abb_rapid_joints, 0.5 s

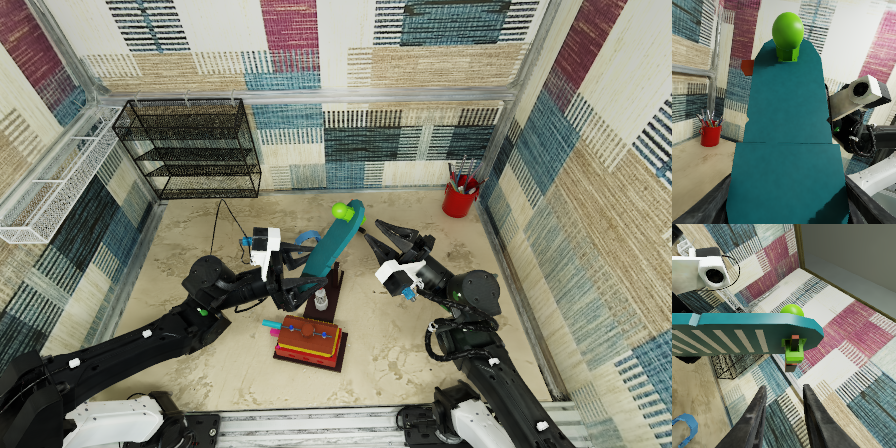R joints 16 43 32 36 -35 -43, 244 -139 407, 58 75 33, 26 -55 79, 31. L joints -44 71 40 42 35 -20, 216 -30 345, 20 -97 16, -96 -16 24, 78. Camera -122 -65 881, 63 0 -77, -3 -100 -2
T_ROB_R: MoveAbsJ [15.6,43.3,32.3,36.0,-34.9,-42.8], vmax, fine, tool0;
T_ROB_R: g_MoveTo 30.9;
T_ROB_L: MoveAbsJ [-43.5,71.1,40.5,41.9,34.6,-19.9], vmax, fine, tool0;
T_ROB_L: g_MoveTo 77.7;

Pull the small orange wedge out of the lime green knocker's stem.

T_ROB_R: MoveAbsJ [15.6,43.3,32.3,36.0,-35.0,-42.8], vmax, fine, tool0;
T_ROB_R: g_MoveTo 29.9;
T_ROB_L: MoveAbsJ [-44.8,70.9,37.5,46.6,36.5,-22.3], vmax, fine, tool0;
T_ROB_L: g_MoveTo 36.3;
